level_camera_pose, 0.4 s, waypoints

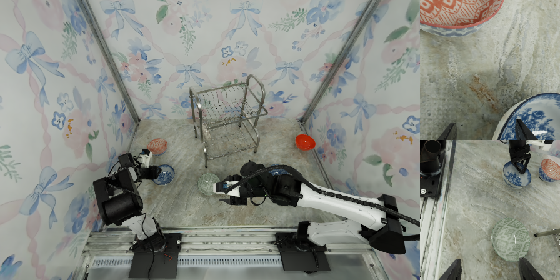R 51 650 266, -74 65 19, 0 -28 96, 55. L -290 834 460, 31 75 58, 95 -27 -16, 56. Camera 877, 0 78 63, 100 -1 0
R513662316426565519500472596055 L428708365531575558595473484056

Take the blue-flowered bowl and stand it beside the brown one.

R513663316426565519500472596056 L429711364532576556595472484000
